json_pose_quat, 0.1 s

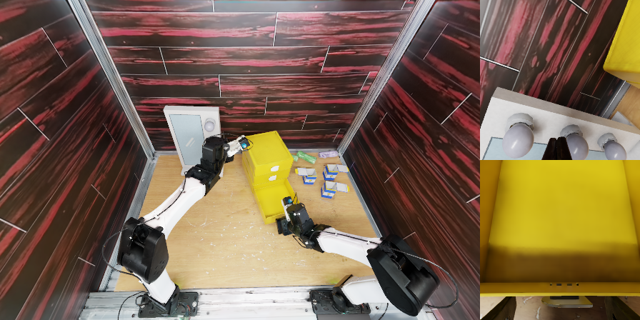R 300 -154 46, 63 17 -76, 26 -97 -1, 72. L 507 107 337, 96 -18 -21, -27 -44 -86, 0. Camera -76 60 882, 66 -2 -75, -2 -100 1
{"right": {"position": [0.300, -0.154, 0.046], "rotation": [0.047, -0.931, -0.120, -0.342], "gripper": 0.072}, "left": {"position": [0.507, 0.107, 0.337], "rotation": [0.271, -0.629, 0.456, -0.568], "gripper": 0.000}}

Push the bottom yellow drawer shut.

{"right": {"position": [0.299, -0.154, 0.046], "gripper": 0.073}, "left": {"position": [0.515, 0.080, 0.311], "rotation": [0.206, -0.689, 0.437, -0.541]}}
